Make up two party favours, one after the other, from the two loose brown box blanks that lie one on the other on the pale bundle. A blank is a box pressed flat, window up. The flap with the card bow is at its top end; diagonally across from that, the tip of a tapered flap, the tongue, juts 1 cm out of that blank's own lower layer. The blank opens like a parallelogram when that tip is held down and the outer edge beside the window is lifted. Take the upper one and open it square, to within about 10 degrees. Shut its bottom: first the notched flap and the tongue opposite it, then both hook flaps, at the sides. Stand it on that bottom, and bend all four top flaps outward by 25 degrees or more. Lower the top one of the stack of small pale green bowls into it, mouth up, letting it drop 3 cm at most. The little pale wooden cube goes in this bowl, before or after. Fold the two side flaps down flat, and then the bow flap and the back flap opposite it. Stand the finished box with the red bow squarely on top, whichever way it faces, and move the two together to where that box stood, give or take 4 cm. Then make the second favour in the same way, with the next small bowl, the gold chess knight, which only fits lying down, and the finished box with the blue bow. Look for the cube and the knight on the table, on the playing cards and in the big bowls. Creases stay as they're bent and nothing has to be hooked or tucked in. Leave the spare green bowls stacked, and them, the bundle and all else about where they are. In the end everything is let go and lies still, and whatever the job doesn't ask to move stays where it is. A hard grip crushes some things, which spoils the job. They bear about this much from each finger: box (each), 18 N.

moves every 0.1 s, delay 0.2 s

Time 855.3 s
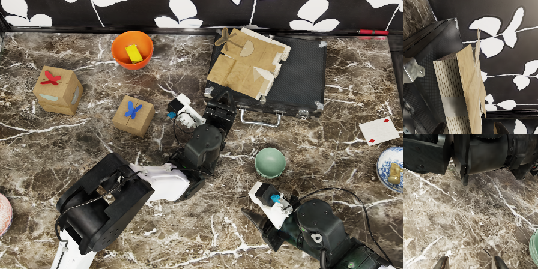C566 R521705301432547557564498577036 L512706364528510596518402505040

L501492505502499493500
L502491508502500496500
L503493513
L503497515
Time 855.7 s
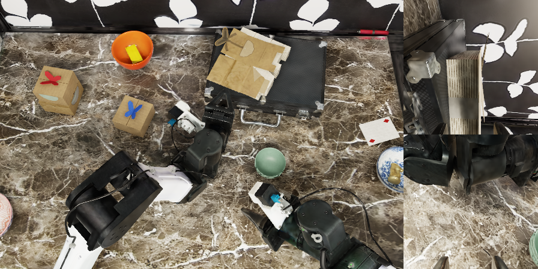C566 R521705301432547557564498577036 L512707365525507597507400506040

L503502513
L500507510
L499509510497500502500
L499509511497501502500
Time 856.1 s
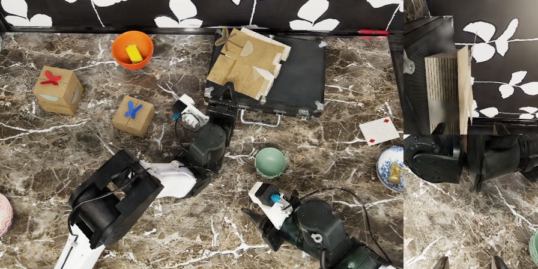C566 R521705301432547557564498577036 L514704367525503597503400503040

L500508512497501502500
L500507513497501502500
L500508510497501503500
L500509507497502503500
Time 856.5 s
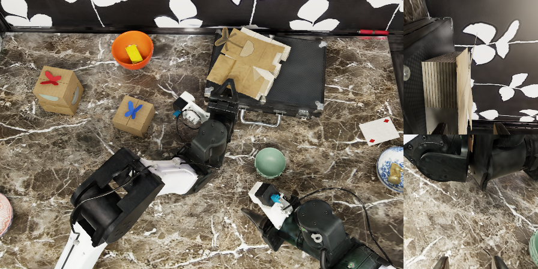C566 R521705301432547557564498577036 L515704370524503597503400503040

L500510504497502503500
L499510504497502503500
L499509504497502503500
L499509504497502502500
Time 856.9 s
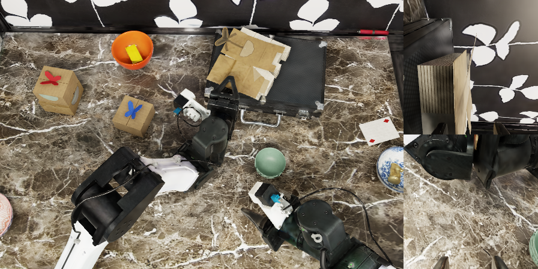C566 R521705301432547557564498577036 L515704371524504597503400503040

L499507503498502502500
L500505502
L501502500
hold
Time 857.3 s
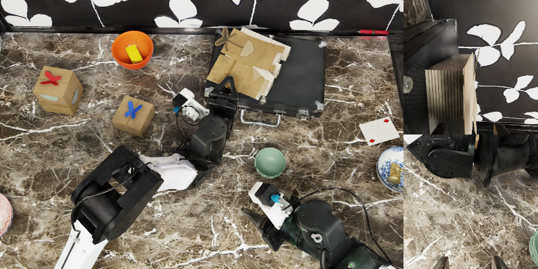C566 R521705301432547557564498577036 L514706372525506597505400505040

hold
hold
hold
L500498500501499500465
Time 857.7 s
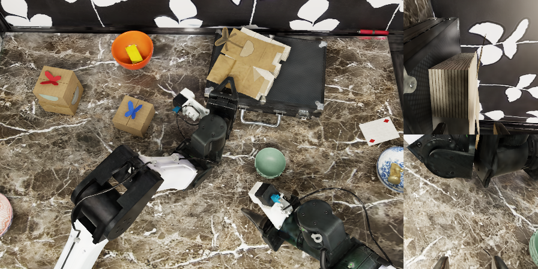C566 R521705301432547557564498577036 L515706372526507596505400506040

L500499500501499500465
L500499500501499500485
hold
hold
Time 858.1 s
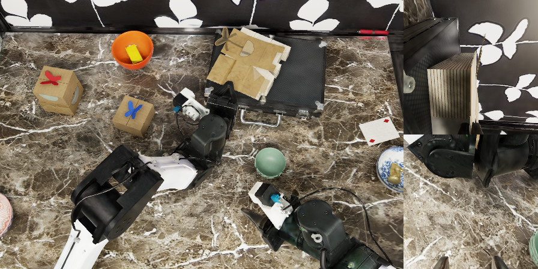C566 R521705301432547557564498577036 L515706372526507596505400505003

hold
hold
hold
L499484500
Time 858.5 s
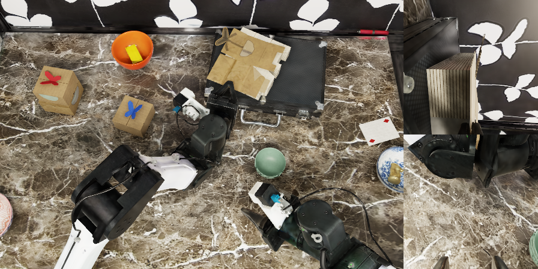C566 R521705301432547557564498577036 L515706372526506596505400505003

L499468500
L499469500
L499471500
L498474500
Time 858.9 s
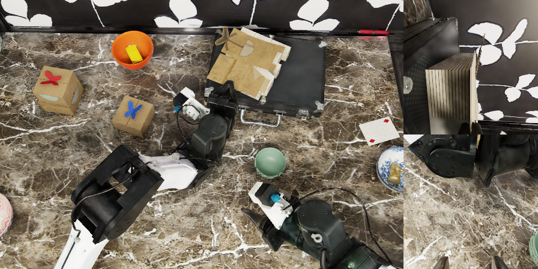C566 R521705301432547557564498577036 L515705372526507596506400506003

L498479500
L498479499
L499479499
L499480499
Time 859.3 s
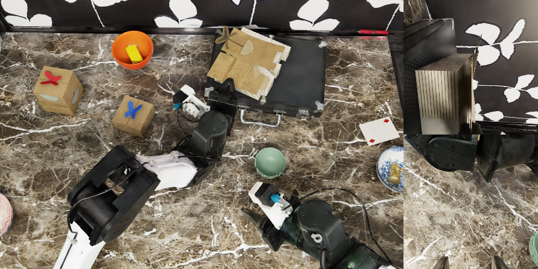C566 R521705301432547557564498577036 L515704373525508596506400506003

L499485500
L499493500
hold
hold
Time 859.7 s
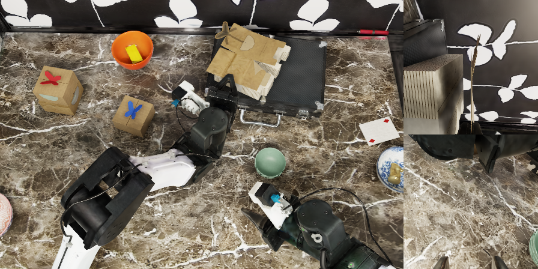C566 R521705301432547557564498577036 L515699372525506597505400505002

hold
R503492504497499503500 L497493491
R506484508494497506500 L493485482
R511472513490496509500 L487482471500507500500
R510462513488492512500 L485481464500514499500
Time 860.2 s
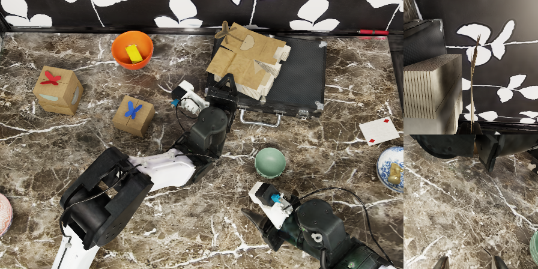C566 R522705302432547557564500577036 L514698372525506597505400505002

R505469505488490511500 L489488470500515499500
R503473500486487511500 L494494473501520498500
R504475498483486512500 L494498477502522498500
R504477498486488510500 L495502479501520499500
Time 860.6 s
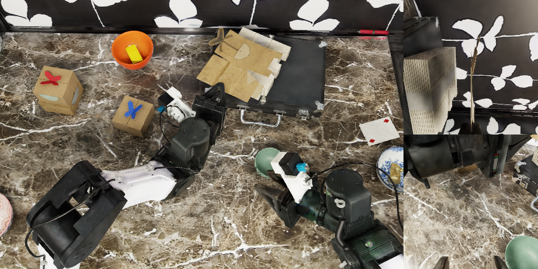C566 R528693310428542555565513575036 L508691362534507594506400506002

R505472500485488512500 L496498476502523498500
R504472498483486514500 L498493471503526497500
R506473499481486516500 L495493466503529497500
R505475497480487518500 L493493464503531497500
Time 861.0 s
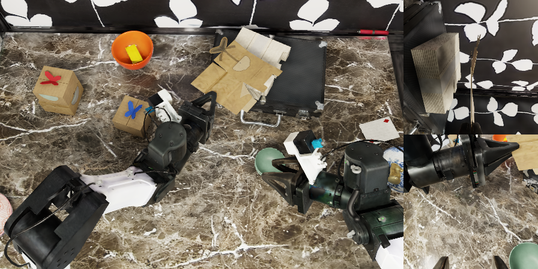C566 R530685314420540544557530577036 L504692356550509586506400506002

R501480491480486519500 L495493462504532497500
R500483490480486520500 L496494460503534497500
R500484491480487520500 L497495458503534497500
R501483492480488520500 L496495457503534497500
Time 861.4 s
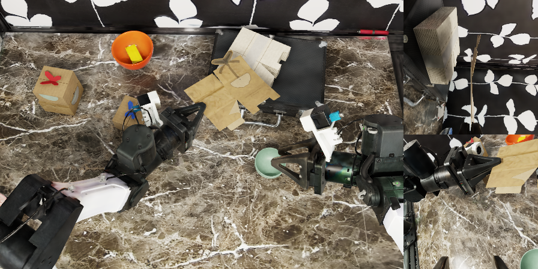C566 R533678317411533531545551574036 L498691349569507572505400505002

R500485492486491515500 L495495455503535497500
R500488491491493511500 L494496454503535497500
R500491490495495507500 L498497463503527498500
R500493493497497506500 L498498464503525498500
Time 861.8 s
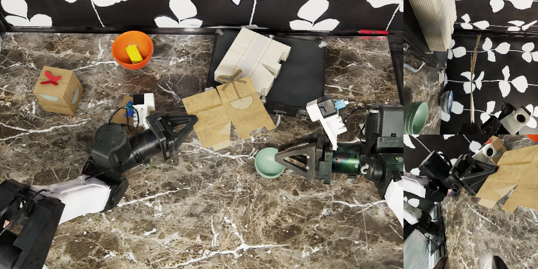C566 R533675317405523519530567567036 L493690341586504550503400504002

R501495496497498505500 L497499465502523499500
R501496497497498504500 L493500468502522499500
R501497497497499503500 L494500475502516499500
R500498498 L496502477501515499500
